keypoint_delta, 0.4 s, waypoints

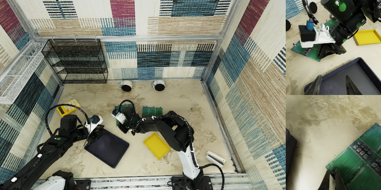R -154 858 466, -65 68 35, 49 2 87, 9. L -217 741 367, 73 51 45, 53 -1 -85, 40. Camera 884, 0 77 63, 100 1 0

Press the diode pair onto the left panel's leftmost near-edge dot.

R501482500489494495498493512 L500500500497500504502500496
